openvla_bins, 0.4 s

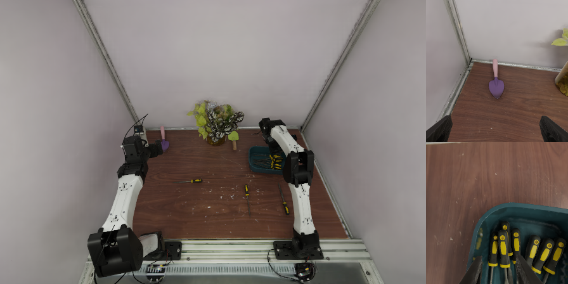R 385 49 1008, 54 46 70, 2 82 -56, 38. L -307 6 818, -12 -39 91, 99 -13 8, 93. Camera 897, -2 -65 -76

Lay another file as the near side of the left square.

130 139 141 131 92 138 76 128 128 128 128 128 128 255
